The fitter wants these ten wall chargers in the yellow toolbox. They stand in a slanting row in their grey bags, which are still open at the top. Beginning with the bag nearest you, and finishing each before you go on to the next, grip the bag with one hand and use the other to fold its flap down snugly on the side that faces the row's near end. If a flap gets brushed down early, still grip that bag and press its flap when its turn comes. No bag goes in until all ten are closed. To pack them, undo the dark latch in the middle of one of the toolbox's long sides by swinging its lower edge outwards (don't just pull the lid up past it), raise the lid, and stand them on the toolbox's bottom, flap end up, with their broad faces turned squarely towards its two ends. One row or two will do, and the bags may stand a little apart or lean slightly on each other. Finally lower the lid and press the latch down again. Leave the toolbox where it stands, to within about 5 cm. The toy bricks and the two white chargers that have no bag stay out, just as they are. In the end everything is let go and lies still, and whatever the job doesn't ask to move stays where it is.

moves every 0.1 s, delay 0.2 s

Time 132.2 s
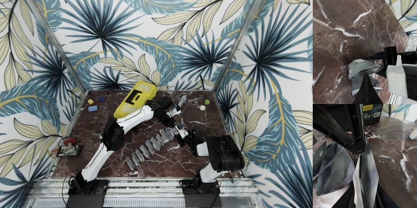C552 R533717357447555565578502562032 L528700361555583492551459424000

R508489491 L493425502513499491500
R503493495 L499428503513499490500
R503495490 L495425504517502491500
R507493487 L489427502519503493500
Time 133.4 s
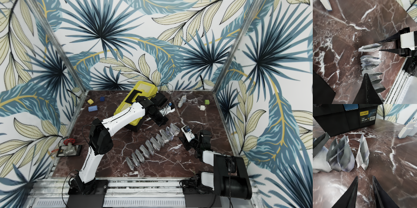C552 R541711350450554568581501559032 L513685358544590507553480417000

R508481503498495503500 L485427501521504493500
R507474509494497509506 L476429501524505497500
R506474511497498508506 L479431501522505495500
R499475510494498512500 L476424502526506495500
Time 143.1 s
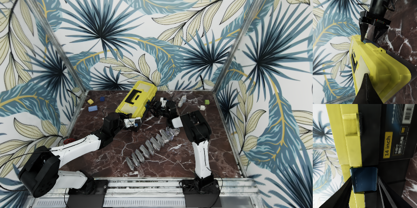C552 R485690400416513552510599491056 L462678371538538585515588454000

R501501499500500499475 L499510497496500502500
R501501499500500499475 L499510497496500502500
L499510497496500502500
L499510497496500502500
L499510497496500502500
L499510497496500502500
L499510497496500502500
L499510497496500502500
L499510497496500502500
L499510497496500502500
L499510497496500502500
L499510497496500502500
L499510497496500502500
L499510497496500502500
L499510497496500502500
R502500499498499494490 L499510497496500502500
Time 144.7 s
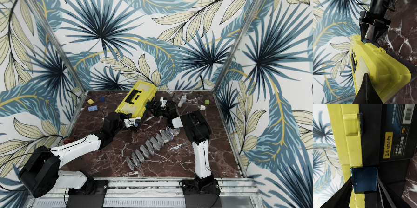C552 R485690400416513553511599491056 L461678371538538585515588454000

R503501498495499489490 L499510497496500502500
R505501498493499484490 L499510497496501502500
R506502498492499481490 L499511496496501502500
R506502498491499479490 L499511496496501502500
R506502498490500479490 L499510497497501502500
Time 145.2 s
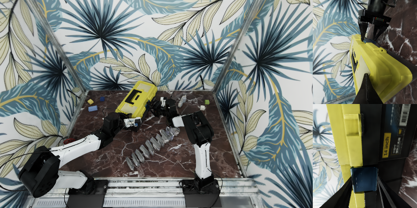C552 R486690399419526552523597487056 L461678371538538585515588454000

R506502498490500478490 L499510497497500502500
R507502498490501478490 L499510497497501502500
R505502499492501484490 L499510497497500502500
R503503500495502490490 L499510497497500502500
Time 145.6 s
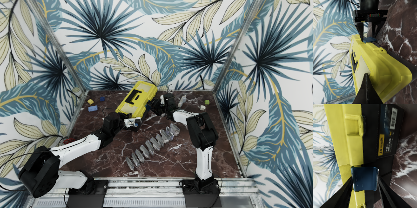C552 R487689398425547547542588479055 L461678371538538585515588454000

R502504501497502495490 L499510497497500502500
R500504501498502497490 L499510497496501502500
R499505502498502498477 L499510497496501502500
R499505502498502499477 L499510497497501502500
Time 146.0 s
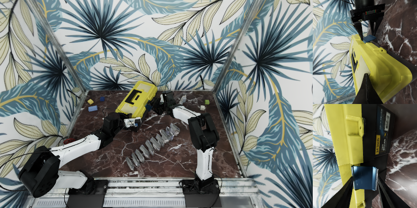C552 R488689398429553546549584477053 L461678371538538585515588454000

R499504501498502499477 L499510497497500502500
R498504501 L499510497497500502500
R498504501 L499510497497500502500
R498504501 L499510497496501502500
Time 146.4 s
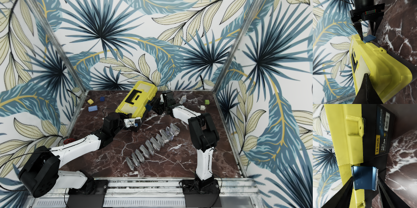C552 R488689398430554546549584476053 L461678371538538585515588454000

R498504501 L499510497496501502500
R498504501 L499510497497501502500
R498504501 L499510497497500502500
R498501501 L499510497497501502500
R498497501 L499510497497500502500
R498497501498501501515 L499510497497500502500
R498497501499501501515 L499510497497500502500
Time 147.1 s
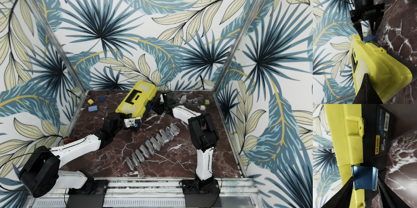C552 R488689398430555546550583476053 L461678371538538585515588454000

R498498501499501502513 L499510497496501502500
R497494504501501503500 L499510497496501502500
R497493504501501503500 L499510497497501502500
R497493504501501503500 L499510497497501502500
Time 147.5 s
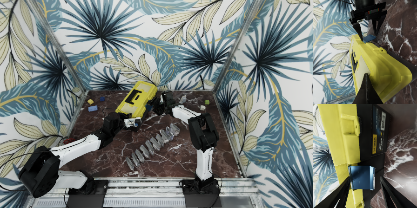C552 R489690397432558545552582474067 L461678371538538585515588454000

R500490502501501503500 L499510497497500502500
R503486500501501503500 L500510497497501502500
R508483497502500503500 L499510497497501502500
R512480495502500503500 L499510497497500502500
R512481495502500503500 L499510497497500502500
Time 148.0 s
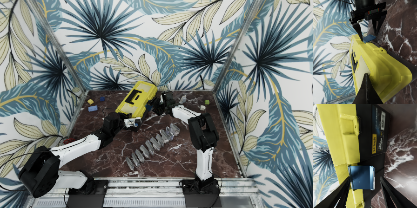C552 R488690397432558545551582473067 L461678371538538585515588454000

R510481499503501503500 L499510497497500502500
R509482503504501503500 L499510497497501502500
R509482504504501502500 L499510497496501502500
R509482504504501502500 L499510497497501502500
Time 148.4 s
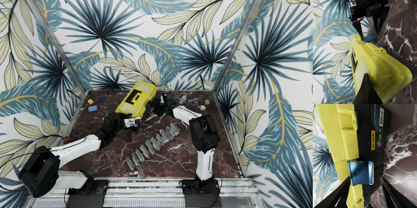C552 R489690394431558543551581472067 L461678371538538585515588454000

R509482505504501502500 L499510497497500502500
R507484504504501502500 L499510497497500502500
R505485506504501503500 L499510497497500502500
R503485508505501503500 L499510497496501502500
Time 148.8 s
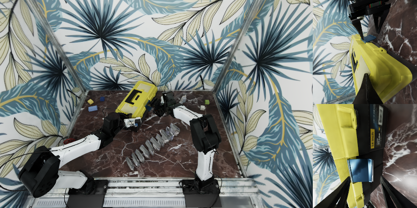C552 R490689393431560541552580470067 L461678371538538585515588454000

R499485508506501503500 L499510497496501502500
R497486507506500503500 L499510497497501502500
R497489506505500502500 L499510497497500502500
R497494504503500501500 L500510497497501502500
